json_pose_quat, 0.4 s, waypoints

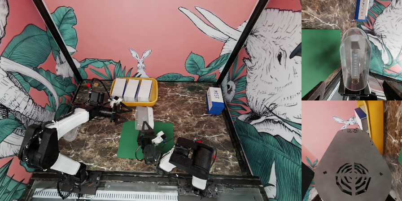R 253 -3 164, 96 28 1, -9 33 -94, 61. L 302 91 189, 11 -93 -36, 10 -35 93, 94. Camera -106 -73 878, 60 5 -80, 8 -100 0
{"right": {"position": [0.253, -0.003, 0.164], "rotation": [0.633, -0.483, 0.513, -0.321], "gripper": 0.061}, "left": {"position": [0.302, 0.091, 0.189], "rotation": [0.568, 0.820, 0.072, 0.016], "gripper": 0.094}}

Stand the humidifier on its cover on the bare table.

{"right": {"rotation": [0.632, -0.484, 0.512, -0.322], "gripper": 0.020}, "left": {"position": [0.305, 0.049, 0.173], "rotation": [0.566, 0.821, 0.074, 0.020], "gripper": 0.095}}
